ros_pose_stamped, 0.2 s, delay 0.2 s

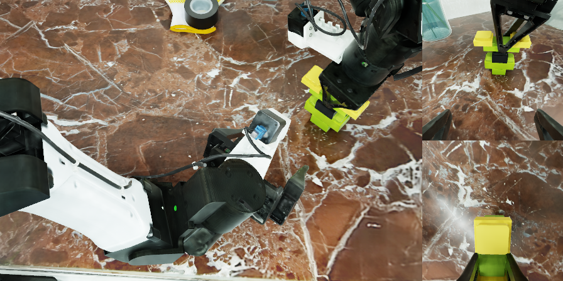R 301 -161 83, 14 17 -98, 78 -63 1, 31. L 207 -71 67, 75 -53 -39, -58 -82 1, 91. Camera -116 -4 711, 47 3 -88, 5 -100 0
right_pose: {position: {x: 0.3010, y: -0.1612, z: 0.0830}, orientation: {x: -0.897, y: -0.428, z: -0.101, w: 0.045}}
right_gripper: {position: 0.0308}
left_pose: {position: {x: 0.2069, y: -0.0707, z: 0.0673}, orientation: {x: 0.797, y: -0.249, z: 0.523, w: 0.172}}
left_gripper: {position: 0.0907}

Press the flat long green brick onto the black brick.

right_gripper: {position: 0.0175}
left_pose: {position: {x: 0.2142, y: -0.0834, z: 0.0681}, orientation: {x: 0.763, y: -0.273, z: 0.551, w: 0.199}}
left_gripper: {position: 0.0911}
